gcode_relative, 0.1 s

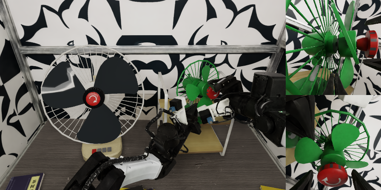R 480 -233 357, 91 34 -22, 7 41 91, 69. L 508 -188 279, 72 -56 41, -68 -69 26, 0. Camera -52 6 671, 85 0 -52, 0 -100 0

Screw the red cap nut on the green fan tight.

T1 G91 G1 X0.1 Y-0.4 Z0.1 A-0.3 B-0.1 C0.0 S66.8
